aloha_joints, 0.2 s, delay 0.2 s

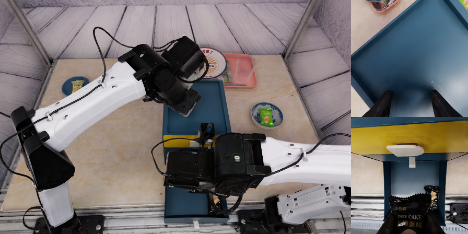R joints 84 76 73 -79 22 85, 91 -77 194, 39 9 -92, -4 -99 -11, 37. L joints -54 109 115 -70 -7 -13, 287 -44 234, 36 -28 -89, -63 -78 -1, 53. Camera -117 -8 747, 57 -2 -82, -3 -100 0
[-0.941, 1.895, 2.001, -1.218, -0.121, -0.224, 0.62, 1.463, 1.322, 1.273, -1.380, 0.383, 1.475, 0.43]

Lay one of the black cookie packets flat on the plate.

[-0.939, 1.905, 1.996, -1.237, -0.103, -0.226, 0.61, 1.361, 1.262, 1.389, -1.537, 0.463, 1.376, 0.40]
